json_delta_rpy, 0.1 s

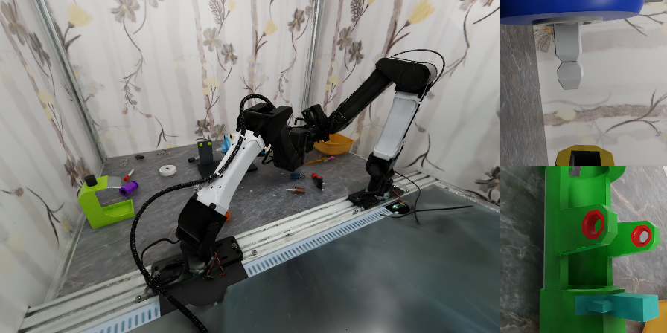R 379 -257 73, 81 -15 -57, 41 -55 72, 63. L 393 -88 101, 98 21 1, 1 -6 100, 36. Camera -328 326 430, 80 -37 -48, -42 -91 0

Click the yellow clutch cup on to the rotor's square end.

{"right": {"position": {"x": 0.3, "y": -0.5, "z": 1.0}, "rotation": {"roll": -0.1, "pitch": -0.2, "yaw": -0.1}, "grip": 0.67}, "left": {"position": {"x": 1.2, "y": 2.4, "z": -0.3}, "rotation": {"roll": -0.8, "pitch": 0.0, "yaw": 0.3}, "grip": 0.00}}
